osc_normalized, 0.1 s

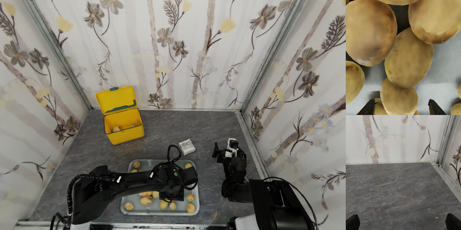R 366 -327 131, 98 -10 -15, -10 -100 1, 95. L 147 -50 40, 0 -1 -100, -4 -100 1, 60. Camera -44 -50 803, 68 0 -73, 1 -100 1

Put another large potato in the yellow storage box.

[0.000, 0.000, 0.000, 0.000, 0.000, 0.000, -1.00, 0.000, 0.000, -0.012, 0.000, 0.000, 0.000, -0.26]
